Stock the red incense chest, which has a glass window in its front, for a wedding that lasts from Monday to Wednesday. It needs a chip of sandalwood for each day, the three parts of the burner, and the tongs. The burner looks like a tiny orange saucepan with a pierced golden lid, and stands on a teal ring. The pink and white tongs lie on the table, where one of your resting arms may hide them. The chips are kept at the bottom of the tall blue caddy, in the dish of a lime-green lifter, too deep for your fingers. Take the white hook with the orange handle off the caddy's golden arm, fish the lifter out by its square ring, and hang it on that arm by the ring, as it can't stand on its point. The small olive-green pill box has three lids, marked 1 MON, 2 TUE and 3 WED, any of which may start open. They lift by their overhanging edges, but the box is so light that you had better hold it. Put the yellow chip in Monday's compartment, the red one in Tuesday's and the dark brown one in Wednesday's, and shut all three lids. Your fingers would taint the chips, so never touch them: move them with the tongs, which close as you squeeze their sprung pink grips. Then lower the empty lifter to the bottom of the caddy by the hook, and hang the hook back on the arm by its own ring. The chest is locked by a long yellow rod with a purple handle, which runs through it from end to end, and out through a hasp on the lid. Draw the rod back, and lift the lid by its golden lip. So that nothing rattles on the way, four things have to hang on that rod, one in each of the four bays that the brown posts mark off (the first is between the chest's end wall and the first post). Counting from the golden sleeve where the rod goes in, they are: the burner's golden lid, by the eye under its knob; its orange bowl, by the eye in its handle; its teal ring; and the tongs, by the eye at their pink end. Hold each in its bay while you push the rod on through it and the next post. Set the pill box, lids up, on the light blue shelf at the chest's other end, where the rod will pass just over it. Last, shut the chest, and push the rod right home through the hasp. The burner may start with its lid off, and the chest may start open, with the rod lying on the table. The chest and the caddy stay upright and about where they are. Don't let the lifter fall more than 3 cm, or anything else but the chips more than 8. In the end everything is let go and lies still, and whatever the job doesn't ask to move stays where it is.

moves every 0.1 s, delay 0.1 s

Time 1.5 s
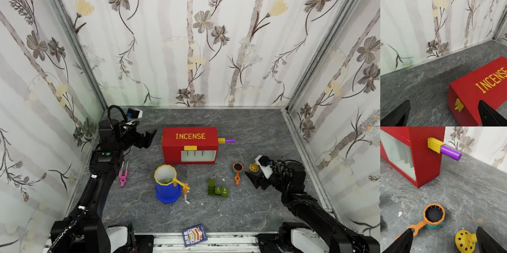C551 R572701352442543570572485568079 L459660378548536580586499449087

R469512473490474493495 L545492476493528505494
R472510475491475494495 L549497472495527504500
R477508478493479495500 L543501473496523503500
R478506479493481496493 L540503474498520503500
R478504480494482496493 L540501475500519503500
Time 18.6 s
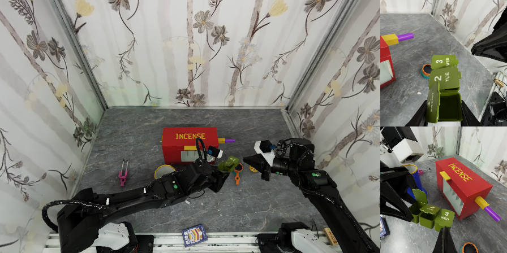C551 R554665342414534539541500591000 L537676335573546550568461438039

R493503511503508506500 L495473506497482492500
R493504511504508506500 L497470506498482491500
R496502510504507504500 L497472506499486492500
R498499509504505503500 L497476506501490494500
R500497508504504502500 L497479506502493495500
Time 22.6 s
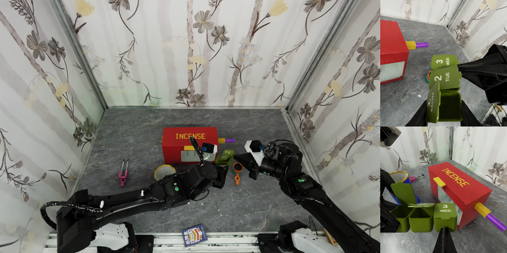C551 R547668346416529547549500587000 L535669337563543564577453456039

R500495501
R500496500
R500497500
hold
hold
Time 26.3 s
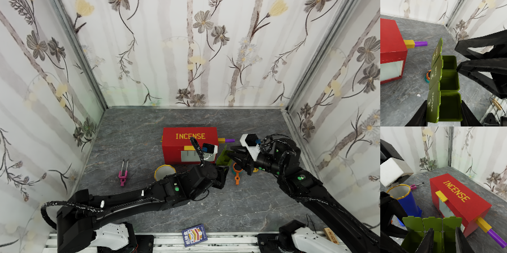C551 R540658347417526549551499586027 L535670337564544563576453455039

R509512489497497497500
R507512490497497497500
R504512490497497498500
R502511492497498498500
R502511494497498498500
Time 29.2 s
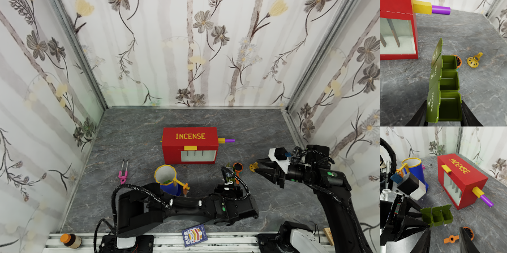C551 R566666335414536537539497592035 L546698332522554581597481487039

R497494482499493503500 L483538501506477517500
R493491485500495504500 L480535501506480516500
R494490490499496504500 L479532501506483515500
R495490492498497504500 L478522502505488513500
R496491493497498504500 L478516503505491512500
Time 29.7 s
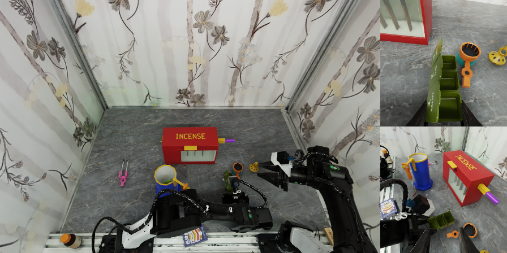C551 R567667332413537533534497594035 L548713331498554584599491508039

R496492495497499504500 L480514503505494510500
R497495497497499503500 L483514503505496509500
R498497498 L484517503504497509500
R500498500 L485516502504498509500
R500500500 L486512502504498509500
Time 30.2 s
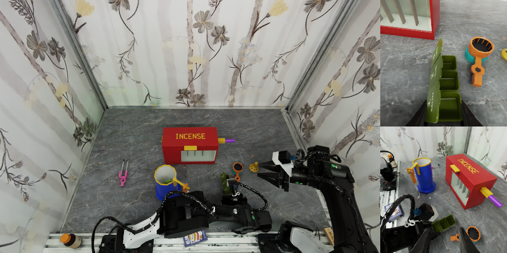C551 R566665331411535531533500595035 L547718331492554584599494514039

L486512502504498508500
L487512503504499508500
L487513503504499508500
L487514503504499508500
L485513503504499509500
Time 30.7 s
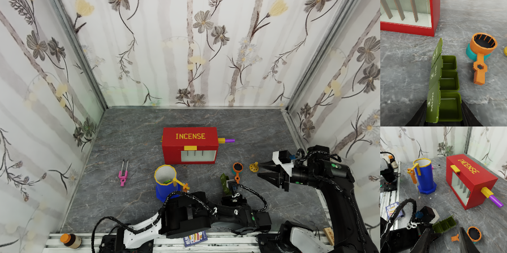C551 R566664331411535530532500595035 L547720331492554584599493514039

L484511503504499509500
L484509503504499509500
L483508503504499509500
L483508502504499510500
L482509502504499510500
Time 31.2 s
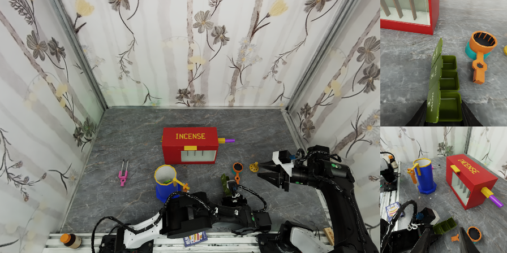C551 R566664331411535530532500595035 L548721331492553584599492514039

L483508502503499509500
L487506501502499507500
L492503500500499504500
L496502500
L498502499
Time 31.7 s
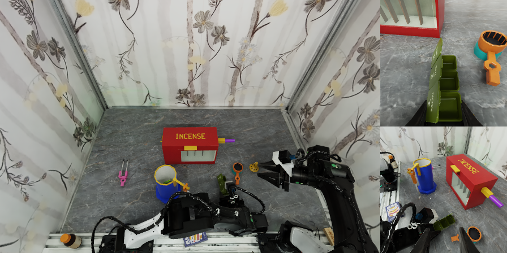C551 R566664331411535530532500595035 L544722332488549586599500515039

L500502499
L500502500
L501502500
L501502499
L501502499
L501502499
L501502499
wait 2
L501501500499500500521
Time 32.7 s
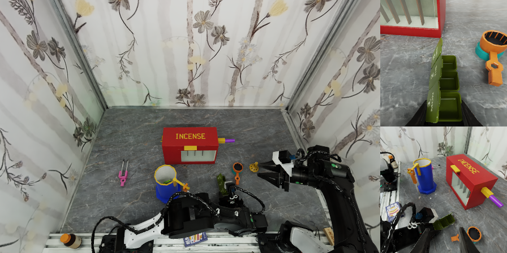C551 R566664331411535530532500595035 L543722332487549586599500515039

L501501500499500500521
L501500500499500500513
L502496501
L502496501
L502496501
L502496501
L502496500
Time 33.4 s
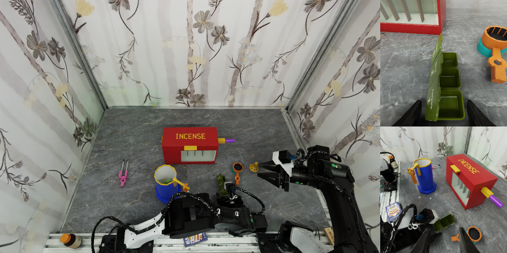C551 R566664331411535530532500595035 L543724332486550585599501515059

L501497500
L501497501
L500497501
L500497501
L501497500
L501497500
L500497500
L500497501
L500497501
L500497501
L500498500
L501483496
L501469492
L501455490501500498500
L501446489501499496500
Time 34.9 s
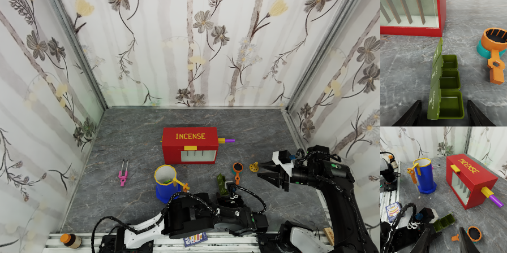C551 R566665331411535530533500595035 L543720331486550585599503515059

L495437496499498493500
L488433504498496491500
L482431512496495489500
L481430516495494487500
L479433520494494487495
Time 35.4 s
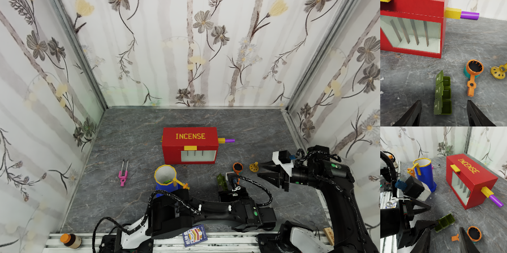C551 R566665331411535530533500595035 L542694331490552585598491517059

L480436519493495488495
L470445515490497491495
L461452513487498493500
L453472508485500497500
L453488504485502500500
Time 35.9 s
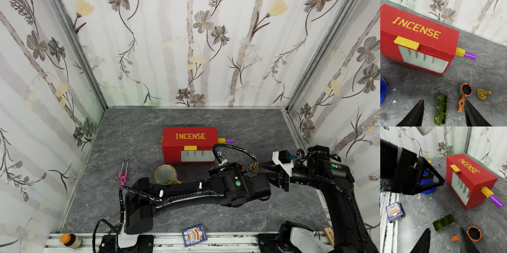C551 R566665331411535530533500595035 L530668339493559580594476525053

L456503499484504504500
L471513497486504505500
L473514498487505505500
L470514498486505504500
L461513498485505503500
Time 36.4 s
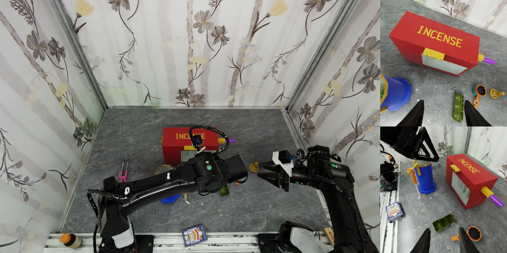C551 R566665331411535530533500595035 L513665340492570571594482528053

L472508498489504501500
L472508498488505501500
L472511498487505502500
L463513499485505504500
L472511498488505503500
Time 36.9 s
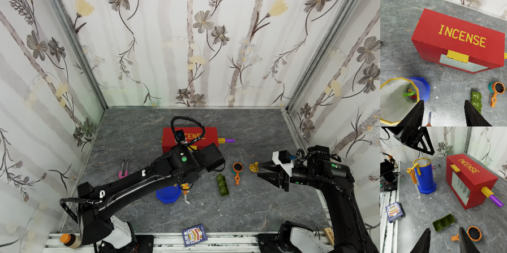C551 R566665331411535530533500595035 L498665341491578562595489528053

L473509497488506502500
L472511497487506502500
L464512499486505503500
L474510498488505502500
L475510497488507501495
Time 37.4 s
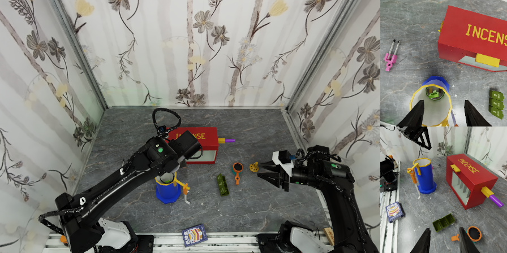C551 R566665331411535530533500595035 L482665342488585552596496528053

L472511497487507501495
L464511499486506502500
L475509498488506501500
L477509498488508501500
L474509499487508500500
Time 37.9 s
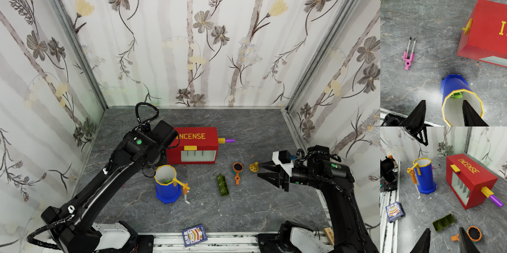C551 R566665331411535530533500595035 L467666341486590541596503526048

L466508501487507500500
L478506500490506499500
L481508500491508498491
L478511502492508498491
L468515504491507498500
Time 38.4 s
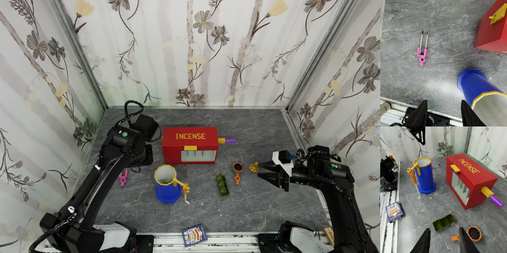C551 R566665331411535530533500595035 L453668341484595528597510523042

L479514503493507498500
L486524502494508497500
L488532503495509495500
L483540504496507494500
L489529508500506495500
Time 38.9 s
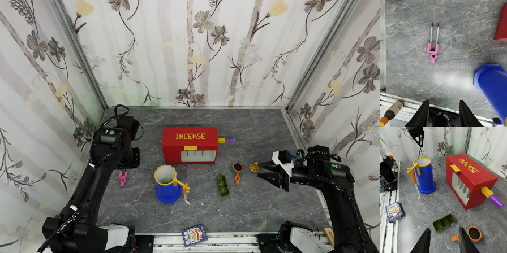C551 R566665331411535530533500595035 L441676338484597517598513518040

L493529512503507494500
L493533513504507494500
L489541511503505493500
L493532512503505494500
L493531514505506494500
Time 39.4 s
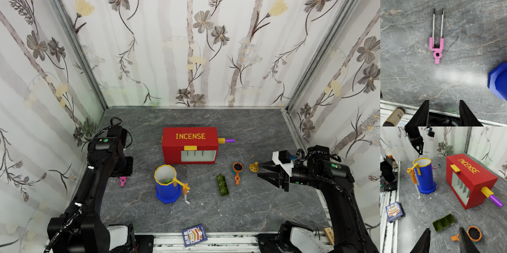C551 R566665331411535530533500595035 L434689336488599512599511514040

L491534515506506494500
L488541512504505494500
L492532512504505495500
L494527515505505495500
L495526515505504495500
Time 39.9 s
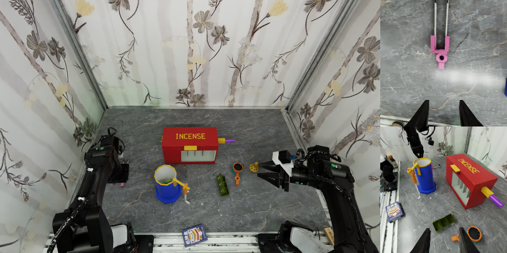C551 R566665331411535530533500595035 L429701336491599512599508510040

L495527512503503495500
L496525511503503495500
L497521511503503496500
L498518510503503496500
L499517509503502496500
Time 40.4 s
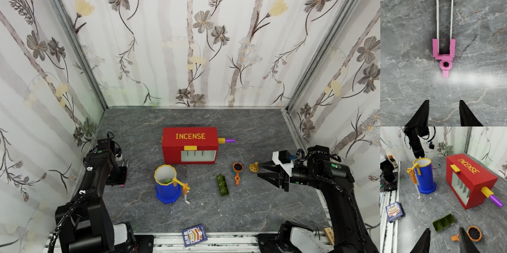C551 R566665331411535530533500595035 L425707337493599512600506507040

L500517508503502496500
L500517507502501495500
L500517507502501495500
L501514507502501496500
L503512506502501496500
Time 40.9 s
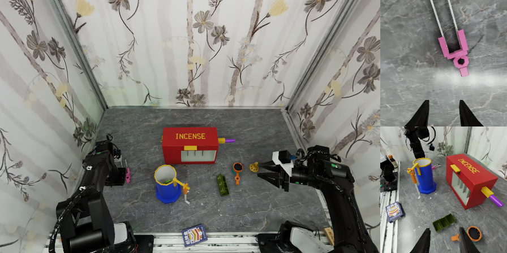C551 R566665331411535530533500595035 L424711337494599512600506505040

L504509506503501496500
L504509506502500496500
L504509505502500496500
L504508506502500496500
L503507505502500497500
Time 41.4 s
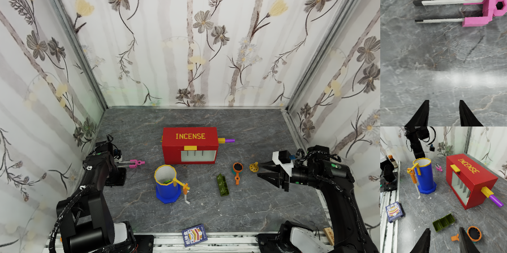C551 R566665331411535530533500595035 L424712338495599513600505505040

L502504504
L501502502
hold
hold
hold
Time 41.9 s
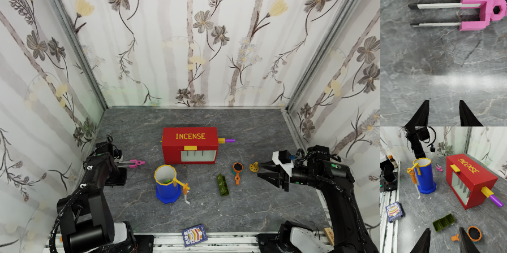C551 R566665331411535530533500595035 L425714339497599515600502505040

hold
L504500505499491500500
L507501511499483499500
L510500516500476499500
L510496522501472500500
L508492526503469502500
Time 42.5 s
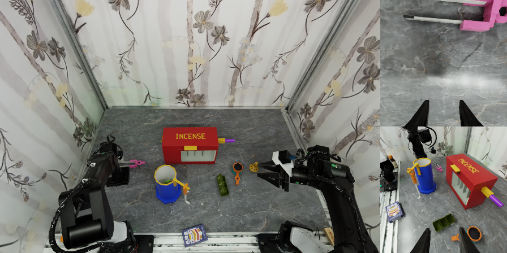C551 R566665331411535530533500595035 L428716339499599511598500517040

L507491527503468503500
L508493525503467503500
L508494524503467502500
L507494524503467502500
L507493524502467502500
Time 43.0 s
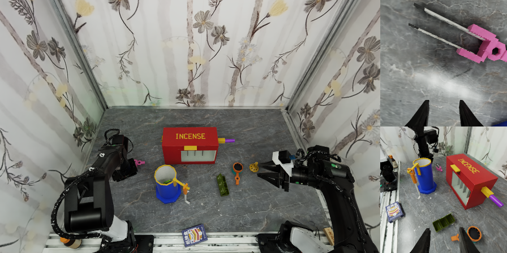C551 R566665331411535530533500595035 L432716347495599510587500550040

L508493524502467503500
L508493522501467503500
L508494519501467503500
L508494517500467502500
L509494516500467502500
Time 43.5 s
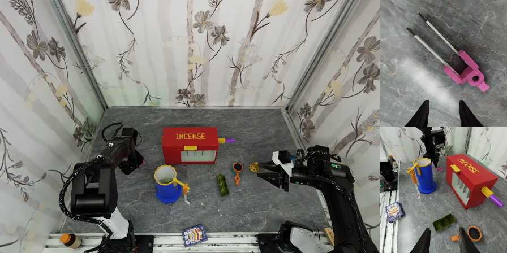C551 R566665331411535530533500595035 L437716356491599509564498577040

L509495515499467502500
L509495515499468503500
L509495514498468503500
L506495508498476503500
L505495506498478503500
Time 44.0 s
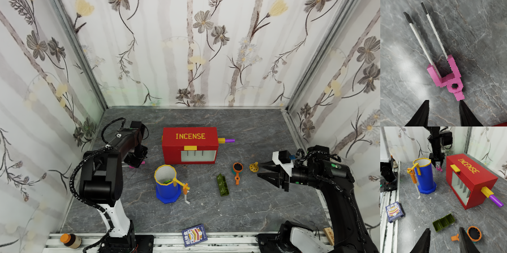C551 R566665331411535530533500595035 L441716364490599506532497595040

L504495503498479503500
L505495506498480503500
L504495503498486503500
L503495502498487503500
L503496501497487503500
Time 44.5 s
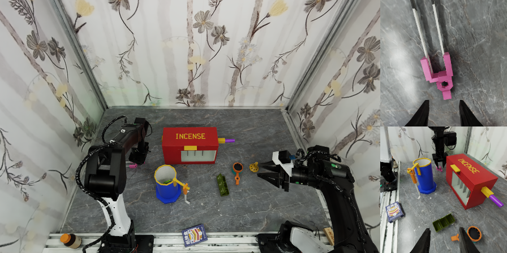C551 R566665331411535530533500595035 L443716368490599504511497599040

L504496503497487503500
L505496504497487503500
L505496502497488503500
L503495499497491503500
L502495496497495503500
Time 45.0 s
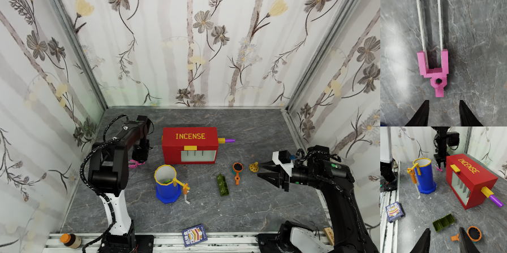C551 R566665331411535530533500595035 L445716370490599502497498600040

L500495495497497503500
L500496496497498503500
L501496496498499503500
L501495496498499503500
L500496497498500503500
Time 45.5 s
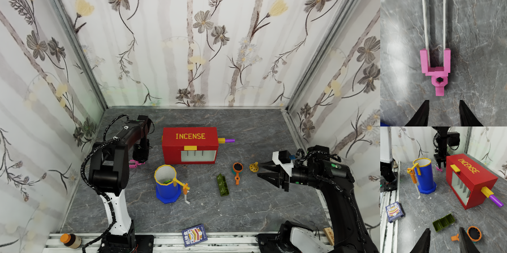C551 R566665331411535530533500595035 L445716370489599501494499600040

L499497498
L498499499
L499501498
hold
hold
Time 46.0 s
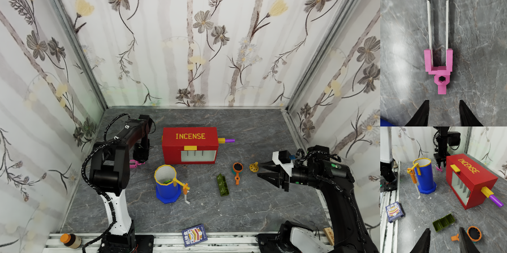C551 R566665331411535530533500595035 L445715369487599499493500600040

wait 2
L500506500
L500512499
L500511499
L500515498
L500515498
L500516498
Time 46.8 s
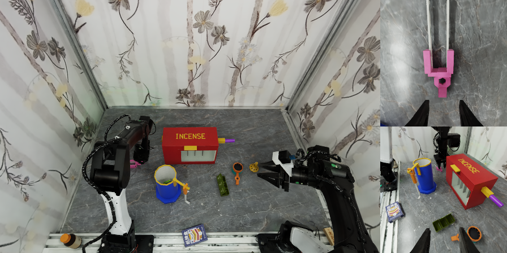C551 R566665331411535530533500595035 L445717369487599499494500600040

L500512499
L500511500
L500511500500500500500
L500514498
L500515497
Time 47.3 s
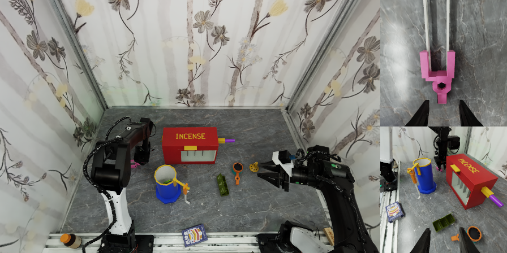C551 R566665331411535530533500595035 L445720369487599499494500600040

L500511497
L500507498
L500505499
L500505498
L500505498
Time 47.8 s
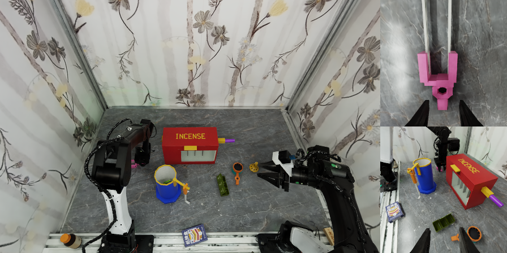C551 R566665331411535530533500595035 L445722369487599499494501600040

L500505498
L500503498
hold
hold
hold
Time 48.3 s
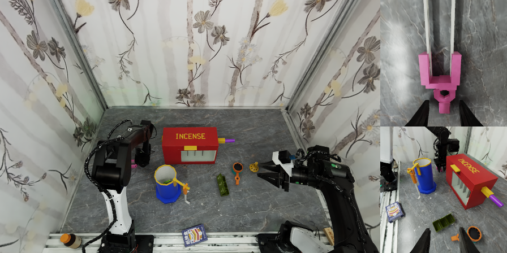C551 R566665331411535530533500595035 L445724368487599498494501600040

hold
L500500500500500501466
L500500500500500501466
L500500500500500500484
L499500500500500500494
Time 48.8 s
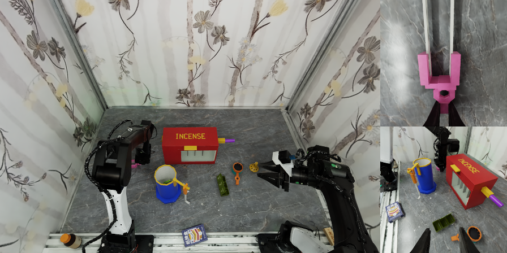C551 R566665331411535530533500595035 L445724369486599499494501600012

L499500500500500500494
L499500500500500500494
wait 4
L500486500
L500473499
L507452498502504501490
L514433498504508501490
L521418497507512501490
L525414493507515502490
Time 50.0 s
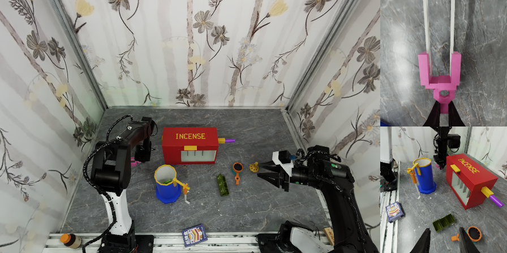C551 R566665331411535530533500595035 L447714368486599500497500600012

L524417488505516503490
L522422485503516503490
L526427480503516502490
L530430476503517501490
L534443472503516499490
